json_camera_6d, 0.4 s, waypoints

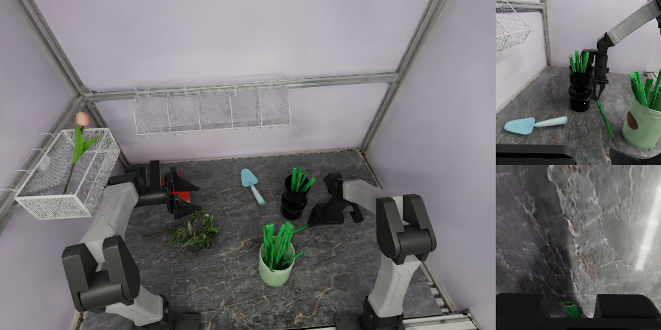R 240 226 916, -18 66 72, 7 74 -67, 12. L -162 107 754, 95 -9 29, 27 71 -65, 74. Camera 858, -2 -66 -75
{"right": {"position": [0.240, 0.226, 0.916], "rotation": [0.981, 0.074, 0.182, 0.067, 0.743, -0.666], "gripper": 0.012}, "left": {"position": [-0.162, 0.107, 0.754], "rotation": [0.147, -0.694, -0.705, 0.265, 0.714, -0.648], "gripper": 0.074}}

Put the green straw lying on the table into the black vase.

{"right": {"position": [0.240, 0.226, 0.916], "rotation": [0.980, 0.068, 0.189, 0.075, 0.746, -0.661], "gripper": 0.004}, "left": {"position": [-0.162, 0.107, 0.753], "rotation": [0.151, -0.694, -0.704, 0.264, 0.714, -0.648], "gripper": 0.074}}
